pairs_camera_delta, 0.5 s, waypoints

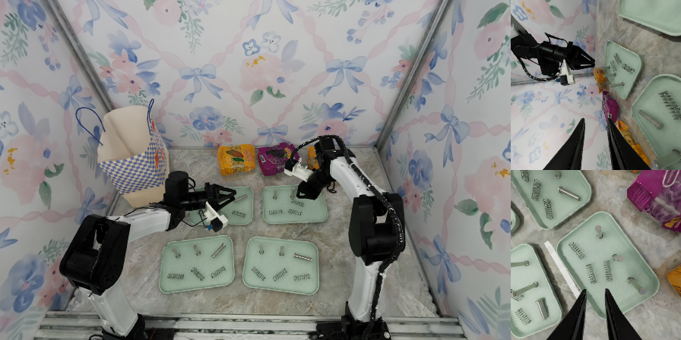R 164 83 923, -38 46 80, 55 -58 60, 25. L -80 87 873, 93 -10 36, -21 66 72, 30. Camera 878, -3 -64 -76

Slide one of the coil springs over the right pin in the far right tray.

R: position x=+14 y=+1 z=+33 rotation rx=+2.4 ry=-2.5 rz=-7.6 grip=+8 | L: position x=+0 y=+0 z=+0 rotation rx=+0.5 ry=-0.1 rz=+0.3 grip=+1
